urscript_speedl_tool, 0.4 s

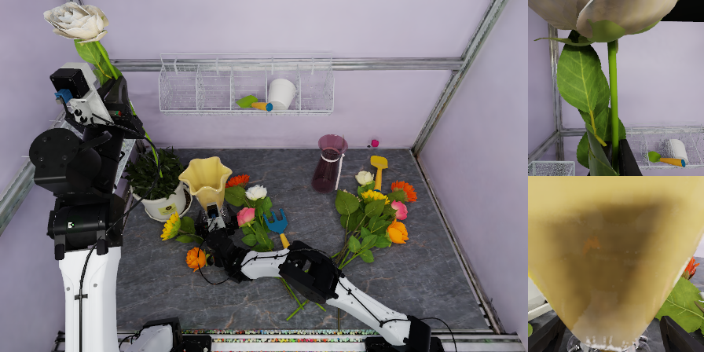R -168 836 546, -25 5 97, 97 -2 25, 89. L -251 286 446, 4 -34 94, 100 1 -4, 4. Camera 889, 0 77 64, 100 0 0

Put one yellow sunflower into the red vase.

speedl(in_tool([0.059, 0.035, -0.114, 0.00, -0.08, 0.04]), a=5) # right
rq_move(0) # right
speedl(in_tool([0.000, 0.000, 0.000, 0.00, 0.00, 0.00]), a=5) # left
rq_move(255) # left
